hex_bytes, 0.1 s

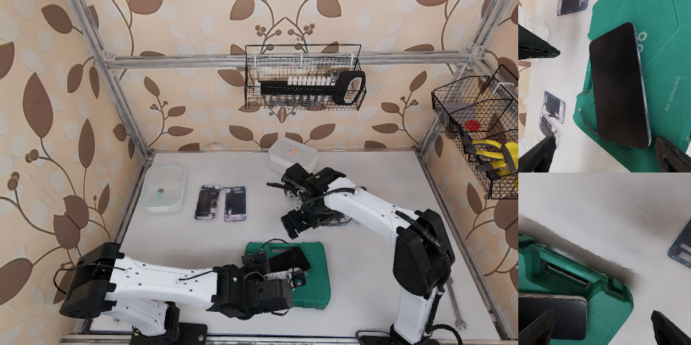R 105 771 453, -7 99 12, 89 0 45, 91. L -9 771 316, 25 72 65, 22 61 -76, 90. Camera 893, -3 75 66, 100 4 0

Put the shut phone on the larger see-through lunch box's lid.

8699428167F382F8830058397B782071A7BA748012
